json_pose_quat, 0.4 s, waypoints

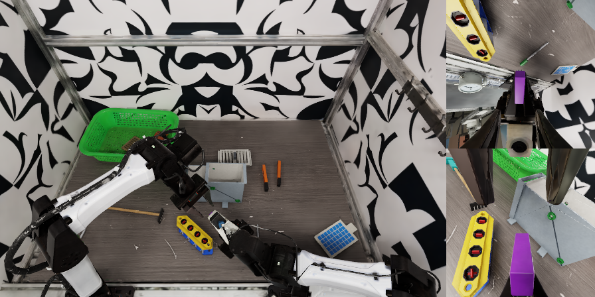R 182 -60 139, 72 52 -46, 67 -70 26, 8. L 201 -14 208, -25 -52 -81, 66 -71 25, 36. Camera -108 -57 884, 62 -1 -79, -1 -100 1
{"right": {"position": [0.182, -0.060, 0.139], "rotation": [0.083, -0.764, -0.380, -0.515], "gripper": 0.008}, "left": {"position": [0.201, -0.014, 0.208], "rotation": [0.215, 0.897, 0.318, -0.218], "gripper": 0.036}}

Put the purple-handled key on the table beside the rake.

{"right": {"gripper": 0.000}, "left": {"position": [0.192, -0.041, 0.163], "rotation": [0.224, 0.900, 0.310, -0.210]}}
